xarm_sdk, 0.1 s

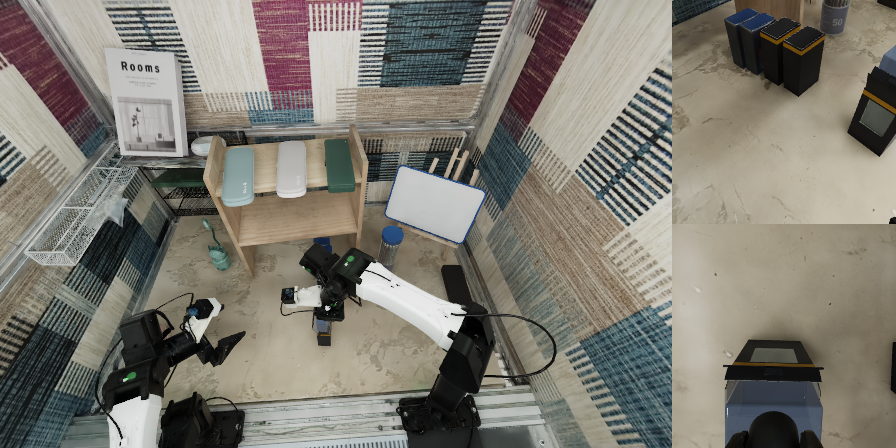R 218 -8 183, 3 30 -95, 100 -3 2, 23. L 195 218 211, 61 -67 -43, -75 -67 -1, 92. Camera -83 -31 900, 64 -4 -77, -6 -100 0
right.set_servo_cartesian([217.9, -7.9, 183.5, 179.0, -17.6, 88.6])
right.set_gripper_position(210)
left.set_servo_cartesian([195.5, 217.8, 210.7, -178.7, -64.7, -49.4])
left.set_gripper_position(843)

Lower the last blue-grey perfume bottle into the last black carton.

right.set_servo_cartesian([220.2, -7.2, 163.0, 179.1, -18.9, 88.0])
right.set_gripper_position(160)
left.set_servo_cartesian([195.4, 217.8, 210.6, -179.0, -64.7, -49.1])
left.set_gripper_position(850)
